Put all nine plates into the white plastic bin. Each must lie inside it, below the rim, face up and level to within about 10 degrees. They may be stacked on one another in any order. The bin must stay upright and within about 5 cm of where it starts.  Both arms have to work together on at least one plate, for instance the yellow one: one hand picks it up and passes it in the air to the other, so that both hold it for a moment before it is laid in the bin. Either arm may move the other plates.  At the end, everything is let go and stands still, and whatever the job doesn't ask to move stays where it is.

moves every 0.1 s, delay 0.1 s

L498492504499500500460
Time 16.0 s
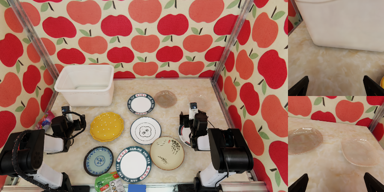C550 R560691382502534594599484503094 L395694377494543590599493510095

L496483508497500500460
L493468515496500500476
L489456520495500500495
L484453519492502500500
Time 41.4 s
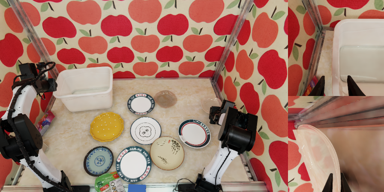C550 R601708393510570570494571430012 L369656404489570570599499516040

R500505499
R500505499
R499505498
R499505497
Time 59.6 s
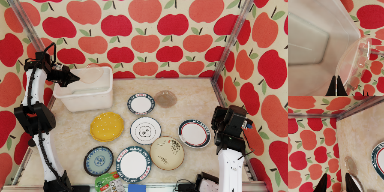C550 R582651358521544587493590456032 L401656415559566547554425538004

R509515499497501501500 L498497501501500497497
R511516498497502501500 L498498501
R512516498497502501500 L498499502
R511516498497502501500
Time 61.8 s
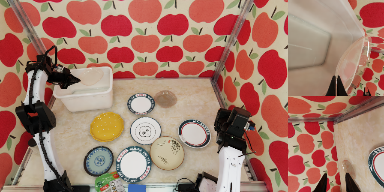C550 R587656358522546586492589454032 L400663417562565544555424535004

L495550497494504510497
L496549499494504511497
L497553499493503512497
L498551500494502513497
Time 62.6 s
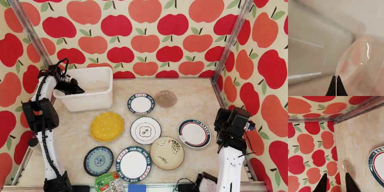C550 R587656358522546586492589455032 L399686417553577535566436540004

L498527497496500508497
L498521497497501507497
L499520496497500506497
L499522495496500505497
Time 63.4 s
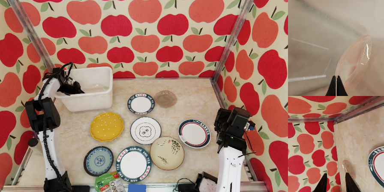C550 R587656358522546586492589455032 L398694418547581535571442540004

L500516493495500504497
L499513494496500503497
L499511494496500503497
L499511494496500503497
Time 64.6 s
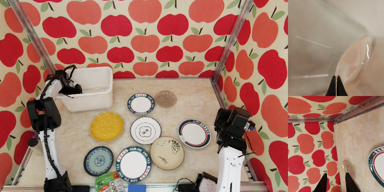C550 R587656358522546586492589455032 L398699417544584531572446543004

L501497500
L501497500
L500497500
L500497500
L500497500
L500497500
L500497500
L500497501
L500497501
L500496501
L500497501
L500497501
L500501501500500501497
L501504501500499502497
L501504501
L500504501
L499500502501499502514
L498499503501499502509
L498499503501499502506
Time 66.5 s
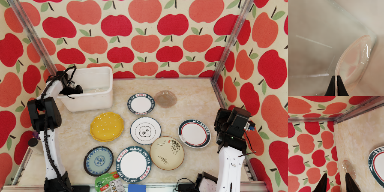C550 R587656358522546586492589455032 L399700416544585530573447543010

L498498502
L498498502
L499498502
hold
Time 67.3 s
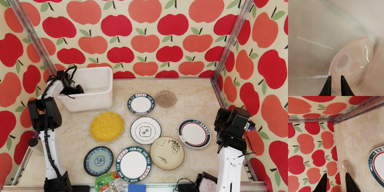C550 R587656358522546586492589455032 L399701417542585531574448542020

L503516502499502500505
L501516501
L498509498
L495503496
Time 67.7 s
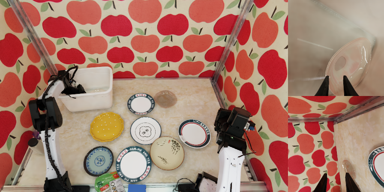C550 R587656358522546586492589455032 L400700418542585532575448541026

L491488493
L487474490
L489476492
L491485493
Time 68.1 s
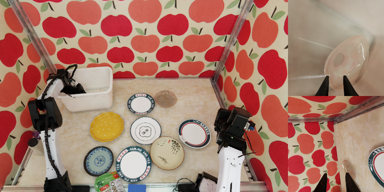C550 R587656358522546586492589455032 L399697417542585531575448541026

L495494494
L498498496
L498498498
L498497499
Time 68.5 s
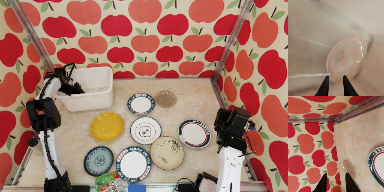C550 R587656358522546586492589455032 L398695416542586530575449541026

L498498500
hold
hold
L501502500
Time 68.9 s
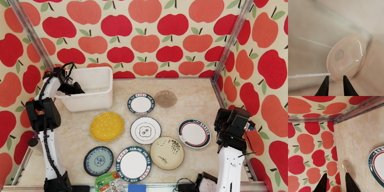C550 R587656358522546586492589455032 L397693416542586530576449540026

L502502500
L501502500
L501503500
L501503500
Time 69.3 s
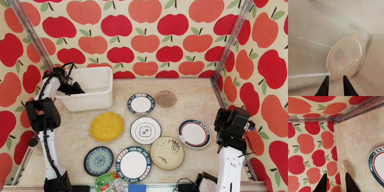C550 R587656358522546586492589455032 L397693416543585530575448540026

L500503500
L500503500
L500503500
L500503500
L500503500
L500503500
L500503500
L500503500
L500503500
L500503500
L500503500
L502492501502501499507
L503480503504501498507
L505464505508502497500
L506449507512503497500
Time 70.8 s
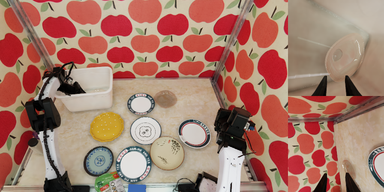C550 R587656358522546586492589455032 L398692416544584531575447539032

L508433507517505496500
L509419506521507495500
L507428504519506496500
L506424493519508496500
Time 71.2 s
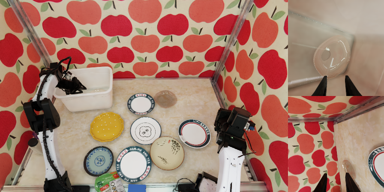C550 R587656358522546586492589455032 L400681419549578539574439530032

L506425481517509496500
L505433469513510497500
L504443459508511499500
L505456453503511499500
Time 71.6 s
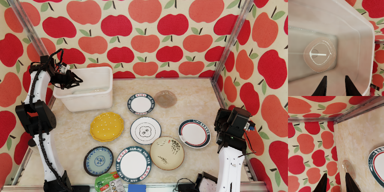C550 R587656358522546586492589455032 L400663415554571546574434515032

L505471449499511500500
L506480445497510500500
L505483442496510500500
L505483458499507500500
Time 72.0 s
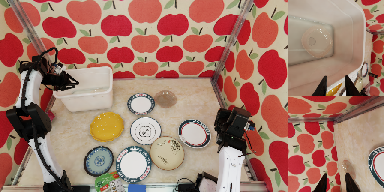C550 R587656358522546586492589455032 L401657402558571539574434510032

L505486459500507500500
L506493456499506500500
L505497450498506500500
L503492463501505500500
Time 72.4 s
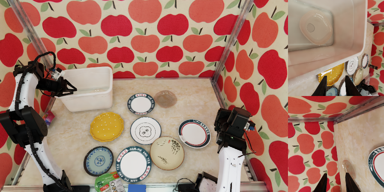C550 R587656358522546586492589455032 L401657391560573533575434508032

L503493464502505500500
L504499461501505500500
L506505453499504499500
L504499466501503499500
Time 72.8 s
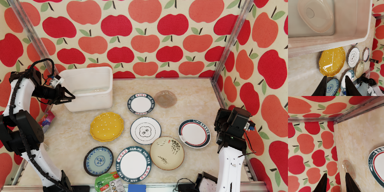C550 R587656358522546586492589455032 L402659379562573528575434508032

L504498467502503499500
L504502465502503499500
L506507455500503498500
L505502467501503499500
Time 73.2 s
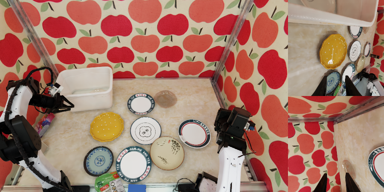C550 R587656358522546586492589455032 L402663368563573525574433509033

L505502469502503499500
L506505465501503499500
L507511455499503498500
L505504467
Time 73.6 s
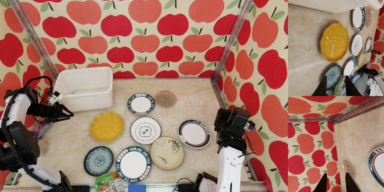C550 R587656358522546586492589455032 L403667358564573523573433509033

L505505468501503499500
L506508464500503499500
L507513455498503498500
L506507466
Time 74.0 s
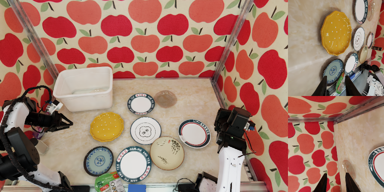C550 R587656358522546586492589455032 L404672348566572521572431509033

L506508466
L507512462498503500500
L507517454497502500500
L506511465497502501500
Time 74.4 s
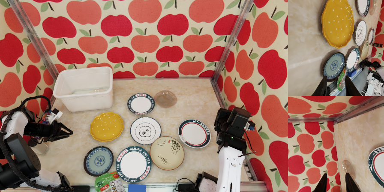C550 R587656358522546586492589455032 L405676338567571521571430509033

L506512466497503501500
L507515463496503501500
L508520457495502500500
L508523456495503501500
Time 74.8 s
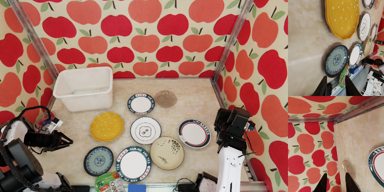C550 R587656358522546586492589455032 L406682329568571519570430511033

L509522460496503501500
L508520466496504501500
L508518475497503502500
L507517482497503502500
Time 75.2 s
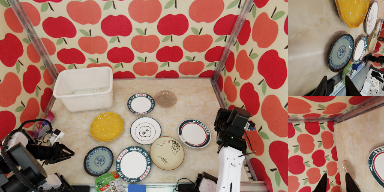C550 R587656358522546586492589455032 L408689319568571516570430514033

L507516485497502502500
L506514488497502501500
L504509490
L505507492
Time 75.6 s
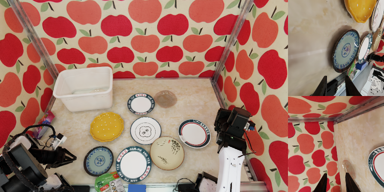C550 R587656358522546586492589455032 L410694316568572515571431514033

L506507493
L507508492497501499500
L507508493497500499500
L508508493497500499500
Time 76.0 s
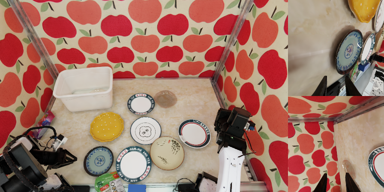C550 R587656358522546586492589455032 L410697316567573516572432513033

L507506494497500499500
L507503494496500499500
L506500494496500498500
L506499494496500498500
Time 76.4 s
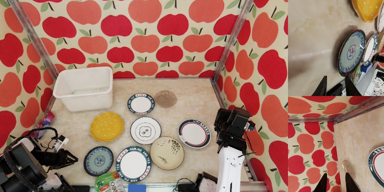C550 R587656358522546586492589455032 L410699316566574516573432513033

L506499493496500498500
L506498493496500498500
L506498493497500498500
L505498494497500498500
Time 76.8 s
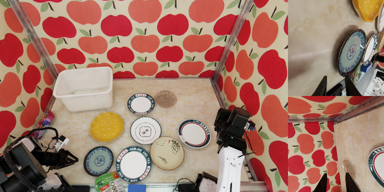C550 R587656358522546586492589455032 L410699316566573515572432513033

L504498495
L502498497
L501499498
hold
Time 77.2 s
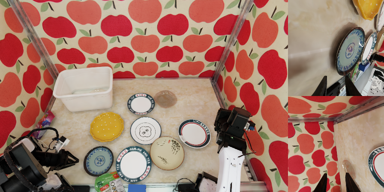C550 R587656358522546586492589455032 L412699314568572514571431515033

hold
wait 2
L503503500
L507506501
L510510502
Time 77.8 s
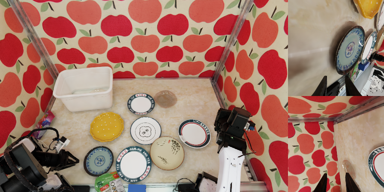C550 R587656358522546586492589455032 L413699314568572512571431515033

L509513506
L508513510503498500500
L507512513504497500500
L507510514504496500500
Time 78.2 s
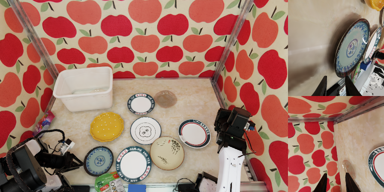C550 R587656358522546586492589455032 L417703312568573508571432515033

L508509514504496500500
L509507514505496499490
L510506515505496499490
L510505515505496499489
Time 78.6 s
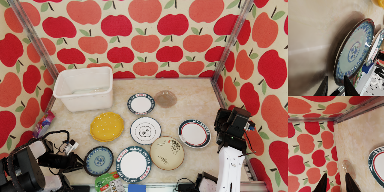C550 R587656358522546586492589455032 L420706312568573507572432516026

L510504515505496499494
L508504515505496499491
L506504514505496498494
L503503514504496498494
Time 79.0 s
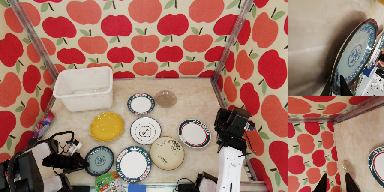C550 R587656358522546586492589455032 L423708313567574508572433516014

L501503513505496498500
L500503511504497499500
L499503510504498499500
L498502509504499499492
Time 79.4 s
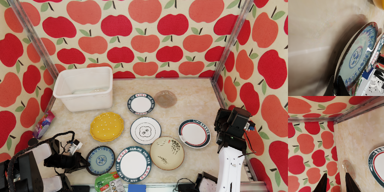C550 R587656358522546586492589455032 L424709314568573510571432517008

L498502508504499500492
L493496510504500501495
L487492512504501503495
L485478513504501502495
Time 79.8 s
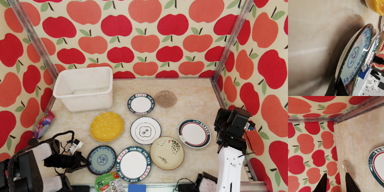C550 R587656358522546586492589455032 L425707315571570511567428518005

L484468514504501501496
L489459511504502499496
L495453506503502495496
L500465500501502495496
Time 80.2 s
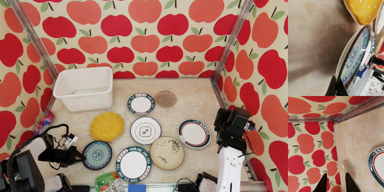C550 R587656358522546586492589455032 L420698320568572513570431515005

L503477498500501495496
L505487497500501495496
L503490501501500496496
L502491503503500497496
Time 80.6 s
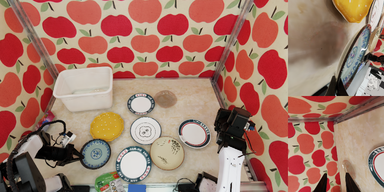C550 R587656358522546586492589455032 L420694318570571511569429516005

L501492505503499497496
L501492505503499498496
L501493506503499498496
L501495504503499498496
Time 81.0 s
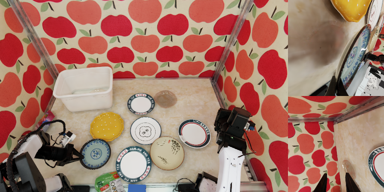C550 R587656358522546586492589455032 L420693318570570511569429515005

L502497503
L501499501
hold
hold
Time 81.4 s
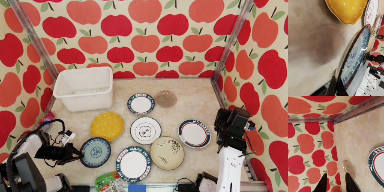C550 R587656358522546586492589455032 L420692319571569513567427514005

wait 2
L499495508
L497489516501499499496
L494479530501498497496
L494473539501496496496
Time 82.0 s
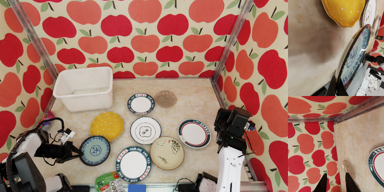C550 R587656358522546586492589455032 L419690322571569515568427513005

L494466547500496494496
L495462552500495493496
L494460556500494492496
L495460556500493492496
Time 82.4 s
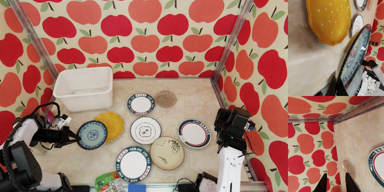C550 R587656358522546586492589455032 L415679338573565520565425511005

L495461557499493492496
L494461558499493492496
L495468552499494493496
L496475545499494494496
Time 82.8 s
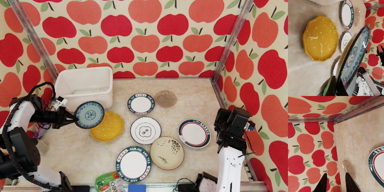C550 R587656358522546586492589455032 L411666357575561527560421511005

L498479540498494495496
L499486530498496496496
L498488533498496497496
L497490537498495497496
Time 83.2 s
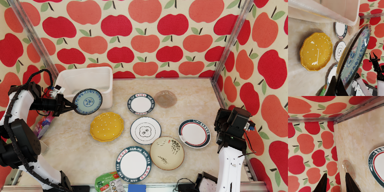C550 R587656358522546586492589455032 L409658369576558531557419513005

L496489545499495498496
L497492536500495498496
L496494537500495499496
L495495540500494499496
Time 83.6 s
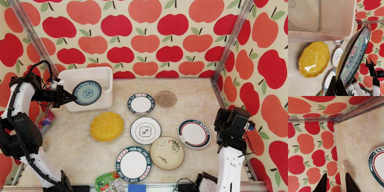C550 R587656358522546586492589455032 L408655379575557533555418515005

L494494550501494500496
L496498539500495500496
L496501540500495501496
L494502542500495501496
